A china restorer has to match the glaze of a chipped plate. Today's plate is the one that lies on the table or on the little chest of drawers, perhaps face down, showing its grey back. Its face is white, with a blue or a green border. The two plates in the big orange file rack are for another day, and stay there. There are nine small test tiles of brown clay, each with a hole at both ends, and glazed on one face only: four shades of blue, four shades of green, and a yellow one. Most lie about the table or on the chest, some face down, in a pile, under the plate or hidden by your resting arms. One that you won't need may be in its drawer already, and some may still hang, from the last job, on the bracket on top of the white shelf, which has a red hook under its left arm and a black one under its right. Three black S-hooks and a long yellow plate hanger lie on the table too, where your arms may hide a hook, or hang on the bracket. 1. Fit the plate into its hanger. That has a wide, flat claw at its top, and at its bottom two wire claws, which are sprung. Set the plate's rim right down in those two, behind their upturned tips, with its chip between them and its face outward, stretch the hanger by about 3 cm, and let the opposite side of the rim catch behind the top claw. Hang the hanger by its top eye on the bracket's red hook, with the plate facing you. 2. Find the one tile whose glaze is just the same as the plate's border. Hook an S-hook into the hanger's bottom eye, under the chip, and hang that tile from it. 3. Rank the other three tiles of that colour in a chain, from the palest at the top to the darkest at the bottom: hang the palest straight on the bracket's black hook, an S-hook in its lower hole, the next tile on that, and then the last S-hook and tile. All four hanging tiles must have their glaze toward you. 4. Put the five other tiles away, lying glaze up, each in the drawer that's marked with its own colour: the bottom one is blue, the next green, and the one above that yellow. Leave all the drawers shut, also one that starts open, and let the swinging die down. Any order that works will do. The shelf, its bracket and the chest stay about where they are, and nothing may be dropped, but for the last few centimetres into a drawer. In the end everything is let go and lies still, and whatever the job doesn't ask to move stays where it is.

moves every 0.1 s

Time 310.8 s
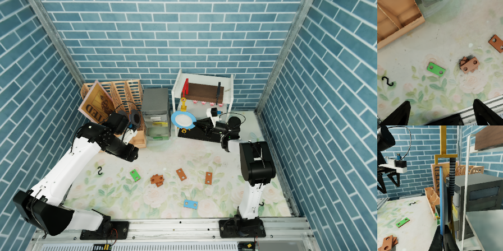C550 R506666389403491521521504598004 L433676345509597524594500466079

R501493502503501501497
R501495501
R501497501
hold
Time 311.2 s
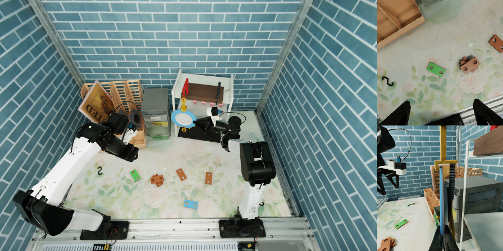C550 R507664389403490522521503598004 L433676345509597524594500466079

hold
hold
hold
R500502500
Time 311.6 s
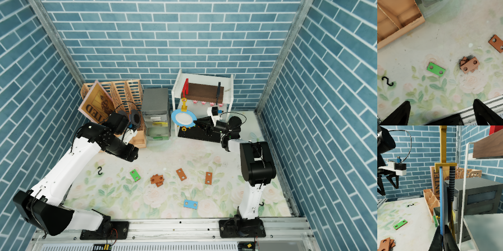C550 R507664389403489522522502598004 L433676345509597524594500466079

R500503500
R500503500
R500503500
R499503500
R500503500499500500523
R500503500499500500523
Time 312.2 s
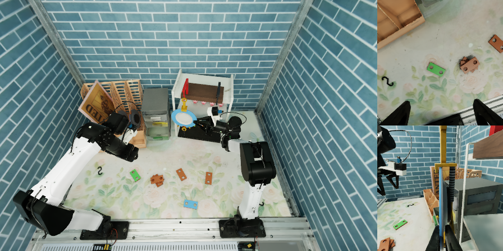C550 R507664389403489522522502598017 L433676345509597524594500466079

R500503500499500500517
R500502500
hold
hold
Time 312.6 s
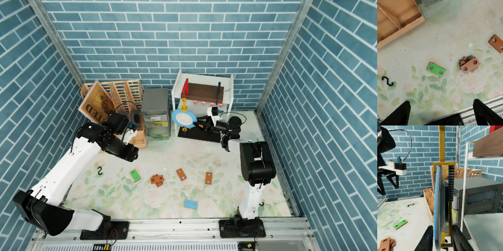C550 R507664389403489522521502598026 L433676345509597524594500466079

hold
hold
hold
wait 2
R508501496 L511506519515494497500
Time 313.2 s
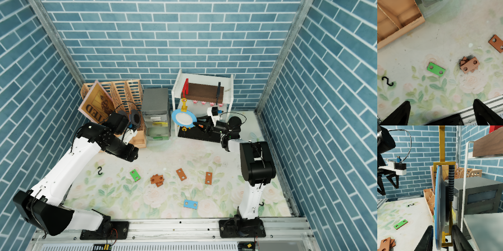C550 R507664389403489522521503598026 L433676345509596525594500467079

R517501493500499500500 L523512538530489494500
R524501493 L531520547540485491495
R526499493502500500500 L534521554545483489495
R516499494 L533516560548480487495
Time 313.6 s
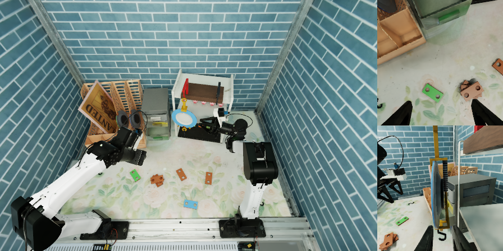C550 R515666389403490524523506597026 L441688352509585552597505475074

R506499494 L533511562550480486500
R499497495503498499500 L532506561551479485500
R498497496502498499500 L531504559552479484500
R498498497 L527505554549481485500
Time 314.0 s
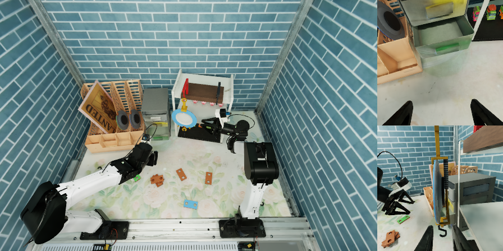C550 R516666388403490523523505597026 L451700366504559581599507489073

R498497497 L523505549547482485500
R499497498 L520512541541484488500
R499497499 L517520534535487492500
R499497499 L510511521526490493500
